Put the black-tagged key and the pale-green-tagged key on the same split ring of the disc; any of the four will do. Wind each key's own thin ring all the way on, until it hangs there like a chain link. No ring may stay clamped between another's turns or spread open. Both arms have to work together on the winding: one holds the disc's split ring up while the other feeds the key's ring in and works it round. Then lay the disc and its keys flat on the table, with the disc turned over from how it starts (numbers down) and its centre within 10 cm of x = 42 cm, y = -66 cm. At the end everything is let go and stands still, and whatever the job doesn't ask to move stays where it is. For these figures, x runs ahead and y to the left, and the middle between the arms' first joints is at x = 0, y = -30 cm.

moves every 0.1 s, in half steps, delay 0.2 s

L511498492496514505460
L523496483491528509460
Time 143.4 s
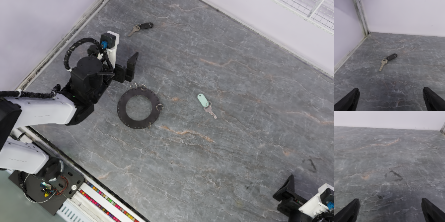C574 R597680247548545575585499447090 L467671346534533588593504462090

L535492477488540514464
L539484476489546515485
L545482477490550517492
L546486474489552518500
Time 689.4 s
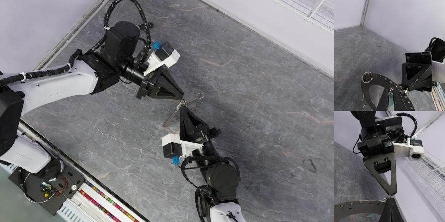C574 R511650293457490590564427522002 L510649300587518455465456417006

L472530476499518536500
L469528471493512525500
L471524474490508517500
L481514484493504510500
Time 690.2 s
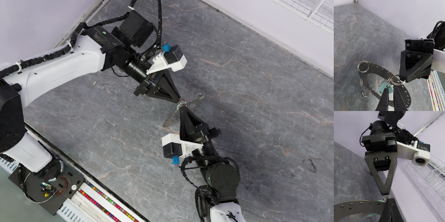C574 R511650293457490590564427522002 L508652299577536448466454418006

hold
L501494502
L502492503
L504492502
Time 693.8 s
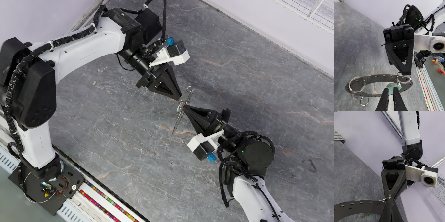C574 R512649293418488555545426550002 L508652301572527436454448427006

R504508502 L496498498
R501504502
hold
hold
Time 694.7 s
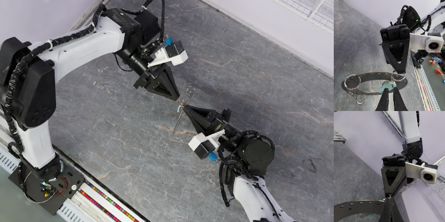C574 R513650293418488556545427552002 L507652300571527435455446429006

hold
hold
hold
hold
hold
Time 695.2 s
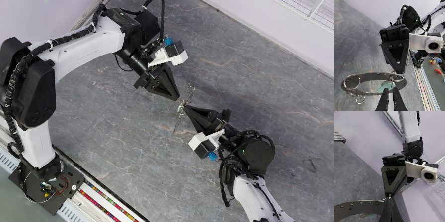C574 R513650293418489556545428552002 L507652300571527435455446429006

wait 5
L500500497498498497500
L502502496494494492500
L500504493493492490500
L499502491493492488500
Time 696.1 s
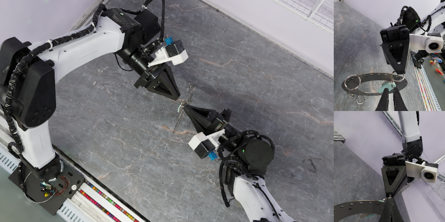C574 R513650293418489556546428552002 L508652300572526436455447428006

L504492495495492484500
L505488496497490482500
L505490496497490482500
L506488498497490482500
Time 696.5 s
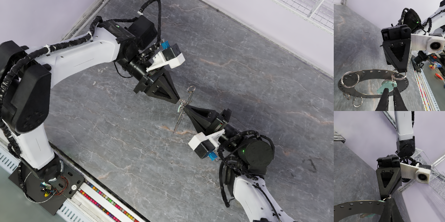C574 R513650293418489556546428552002 L507654299575520438456444429006

L508484504501494484500
L510482507503498488500
L509480509505500489500
L504486502504500492500
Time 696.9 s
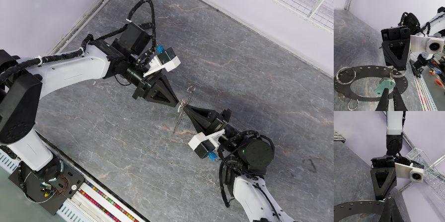C574 R513650293418489556546428552002 L507655298579514441457443430006

L503490500504500495500
L499494498
L498496497
L498498497
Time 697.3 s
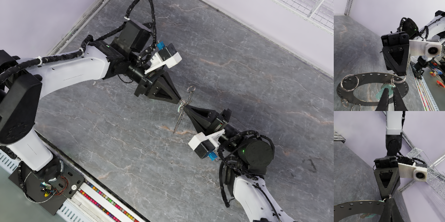C574 R513650293418489556546428552002 L508653299580512441456445429006

L498502497
L498504497
L498504497
hold
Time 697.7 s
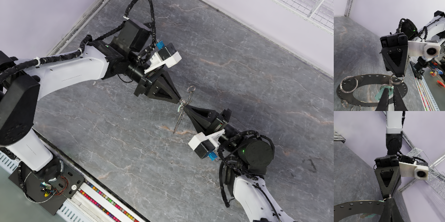C574 R513650293418489556546428552002 L508653299580512441455446429006

hold
hold
L502502499
L503502498
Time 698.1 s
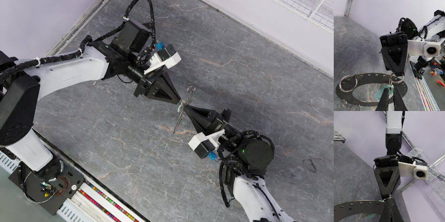C574 R513650293418489556546428552002 L508653298580512441455446429006

L505502496
L506502498
L507500500
L507500500
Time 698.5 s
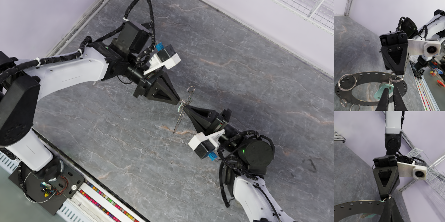C574 R513650293418489556546428552002 L508653298580512441455446429006

L507500500
L507500500
L507498500
L507500500
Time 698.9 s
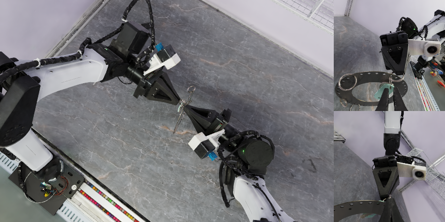C574 R513650293418489556546428552002 L508654298580511441455446429006

L506500498
L504502499
hold
hold
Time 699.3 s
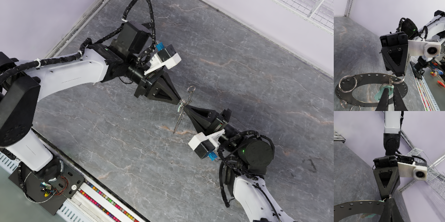C574 R513650293418489556546428552002 L508653298580511441455446429006

hold
L503502500
L504502499
L504502499
L504502499
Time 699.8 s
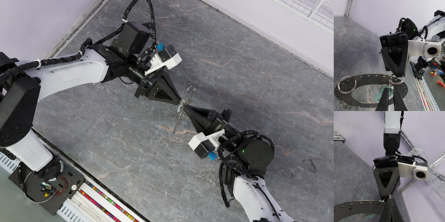C574 R513650293418489556546428552002 L509653298580511441455446429006

hold
hold
hold
hold
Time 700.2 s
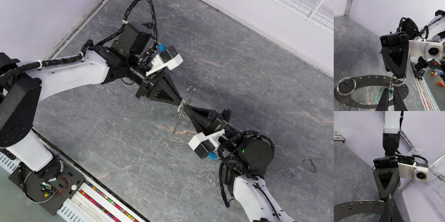C574 R513650293418489556546428552002 L509653298580512441455446429006

L497502500
L497502500
hold
hold
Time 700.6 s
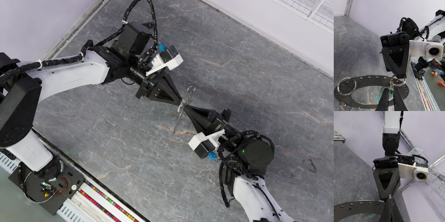C574 R513650293418489556546428552002 L509654298580512441456446429006

hold
hold
L497502500500500500494
L497502500500500500494
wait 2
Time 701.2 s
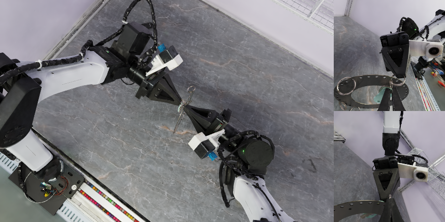C574 R513650293418489556546428552002 L509654298580512441455446429002

hold
hold
hold
hold
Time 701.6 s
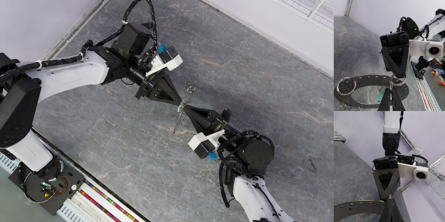C574 R513650293418489556546428552002 L509654297580512441455447428002

hold
R501498502505500496499 L500500500503500498498
R501498502510500493499 L500500500508502494498
R501500502519502486499 L502500503518502487498
R501500502527504480499 L504500505527504483498
R502500503537506476499 L506498508537506476498
R504498505543508471499 L507498510543506471498
R504498505548510470499 L508498511546506469498
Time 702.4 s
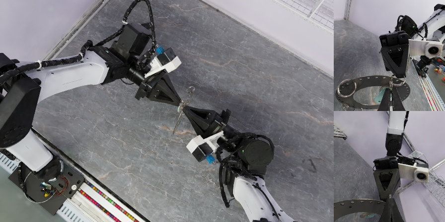C574 R512651292417489555542423548001 L509654297580512441453453426002

R505500506550510466499 L510500510548508467498
R505500506548510470499 L511500512546508469498
R506500505545510470499 L509500513543508471498
R508502507535510477499 L508502511532506476498
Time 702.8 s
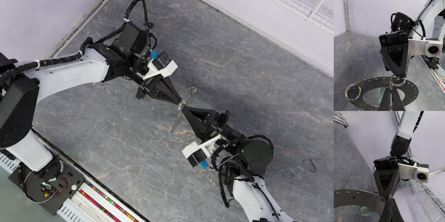C574 R512651292417489554529408526001 L509653298580514442445481419002

R508502507527508483499 L508506511524504482498
R508502507517506490499 L509508509515502489498
R508502507511506495499 L509508509508502494498
R508502507506506495499 L508508507
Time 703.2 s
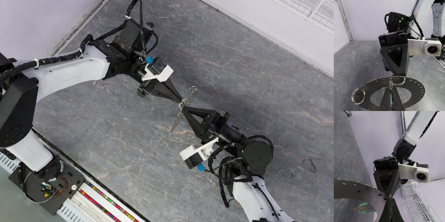C574 R512650292417489554519402510001 L510652298580514442441501419002

R508502507503504498499 L507508510
R508502507 L506510508
R508502507 L506510508
R506502505 L506508508
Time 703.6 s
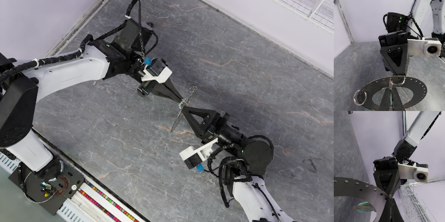C574 R512651292417489554517402506002 L510652299580514442441505420002

R504500505 L505508506
R502498503 L502506503
L501506502
L501504502
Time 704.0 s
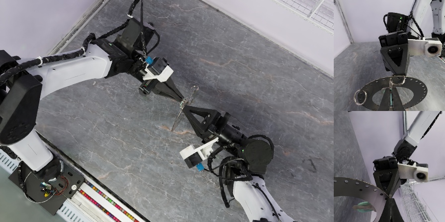C574 R513651293417489556517402507002 L510653299580514441440505420002

L501504502
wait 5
R500496500
R500496500 L500494500
R500496500 L500486500
R500496500 L500480500
L500472500
L499468498500498500499
L498464497
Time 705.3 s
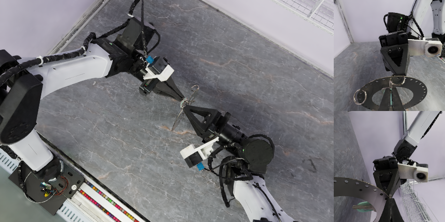C574 R513651293418489556517402507002 L511652299580514441440504420002

R499504498 L495464496502488496499
R497504500 L492462496504480492499
R497506500 L490464493505472489499
R502506503 L493458498503472488499
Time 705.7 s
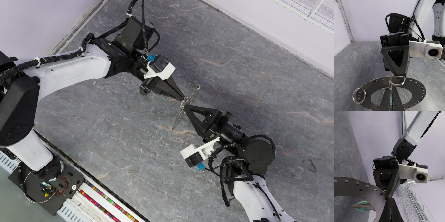C574 R513650293417488555517402505002 L510651299581515443442501418002

R504506505 L496456498503472488499
R506506505497506502499 L494454499505470486499
R506506505 L493452498507470485499
R505506504 L492452496508470484499
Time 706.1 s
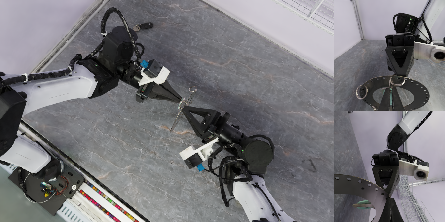C574 R512650293417489554517402505001 L509651299589514456456500410002

R504506502 L494452495508470484499
R503508500 L492452493510470483499
R501508502 L491452491510470483499
R501508502 L491452491511470482499
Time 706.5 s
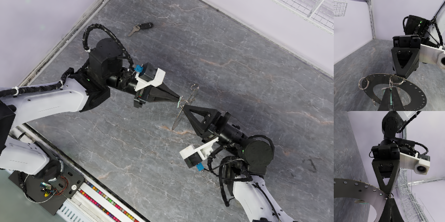C574 R512650293417488555517402504001 L508650299595513472471500404002

R503508500 L492452493513480483499
R502508499 L495454494511490485499
R502508499 L496454495512498486499
R500508500 L495456494514500485499
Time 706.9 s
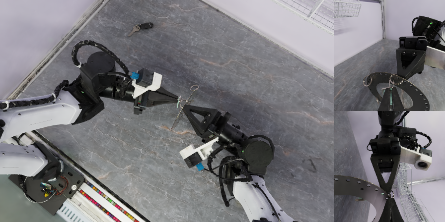C574 R512650293418488555517402504001 L507650298598513486486500401002

R499508498 L494456492514502485499
R498508497 L494456492514502485499
R498508497 L496456491512502486499
R500510497 L499460491512504486499
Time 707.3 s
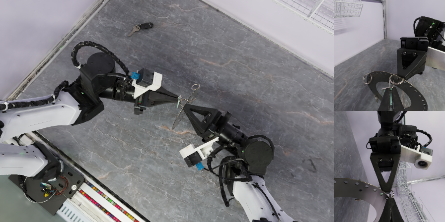C574 R513649293418487556518402504001 L507649298598513487487500401002

R502514499493498500499 L500464493511504487499
R503516500492498499499 L499468496511504487499
R503516500490498500499 L499470496512504489499
R503516500492498499499 L502472496510504490499
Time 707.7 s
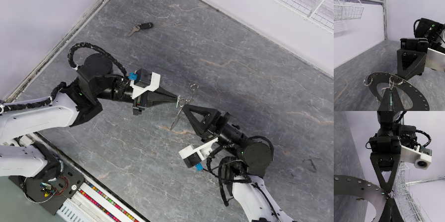C574 R512648293418486555517402501001 L507648298599512488488501401002

R503516500492500499499 L502474496509504491499
R503516500492498499499 L502474496509504491499
R503516500491498501499 L500476497509504491499
R503520500490498500499 L500480497507504492499
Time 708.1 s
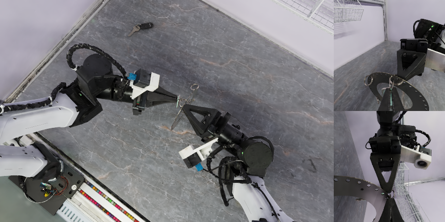C574 R512648293418486555517401500001 L507647298599511488487502401002

R503520500490498500499 L500482497505502494499
R502522503488498501499 L502484496504502495499
R502524503487498502499 L500488497
R502526503487498502499 L500490500
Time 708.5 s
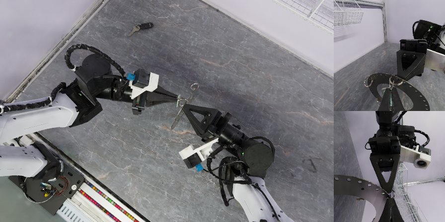C574 R512647293418485555517401499001 L507646298599509487487504401002

R502528503486498501499 L501492502
R502530503484498502499 L500492500
R502530503484498502499 L500494500
R504532505484498502499 L501496502
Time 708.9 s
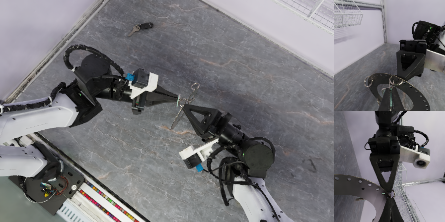C574 R512646292418485555516401497001 L507645297599508487486505401002

R504532505484500502499 L501496502
R504534505484500502499
R504534505484500502499
R504534505482500503499
R502534506482500503499
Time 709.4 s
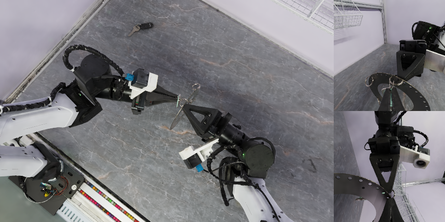C574 R512646292418484555516401497001 L507645297599508487486506401002

R504534505482498503499
R504534505482500503499
R502534506484500502499
R502534506484500502499
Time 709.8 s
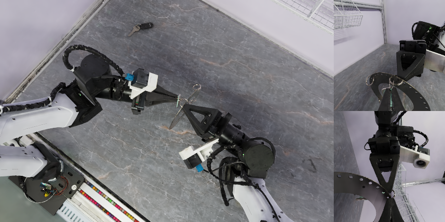C574 R512646292418484554516401497001 L507645297599508487486506401002

R504534505484500502499
R504534505484500502499 L503496500502490499499
R502534506484500502499 L503494500500480497499
R502536506481500501499 L502494503501468494499
R500542507480498503499 L500500503498462494499
R499548508477498502499 L499502506500458493499
R498548507477498502499 L500502507500458493499
R495548506477498502499 L499500508501464492499
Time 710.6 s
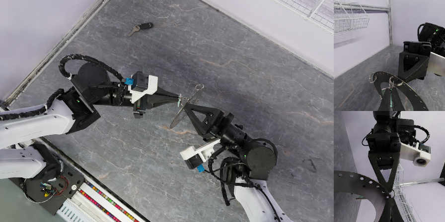C574 R513644292418483555516402494001 L507643297600506498497506400002

R495548506477498502499 L497500510501470492499
R493548508477496502499 L497498510503474490499
R492546506478496501499 L497494510502476489499
R491546504480496503499 L496492508503476488499
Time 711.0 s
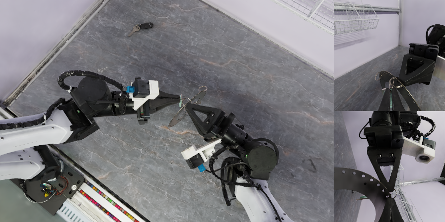C574 R514644292418484555516401495001 L508643296599504511511507401002

R489544505480496503499 L496490508505476486499
R488544504480496503499 L494486509505476484499
R488544504480496503499 L494484509505476484499
R488544504480496503499 L494484509505480486499
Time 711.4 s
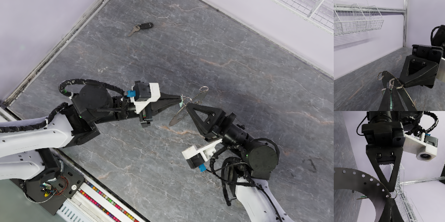C574 R514644293419484556516401495001 L509643296598503517517507402002

R488544504480496503499 L494484509505484486499
R488544504480496503499 L494486509506488488499
R487546502480494503499 L494486509506490488499
R487546502480494503499 L494486509506490488499
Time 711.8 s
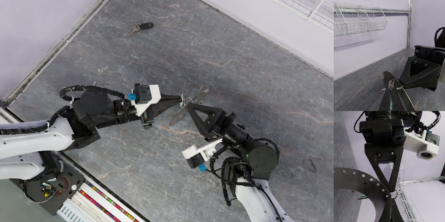C574 R514644293419484556516401495001 L509642296597501523523507403002

R487546502480494503499 L494486509506490488499
R487546502480494503499 L494486509505490489499
R487546502478494501499 L494486509506492491499
R487546502478494501499 L494486509504494492499
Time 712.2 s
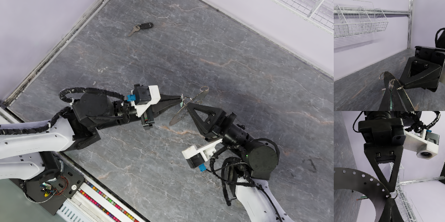C574 R514644293419483556516402495001 L509642296597500524524507403002

R488546504480494503499 L495486506504496492499
R487544502481494501499 L495484506504496492499
R487544502481494501499 L496482505504496492499
R488544504481494501499 L496482505504498492499
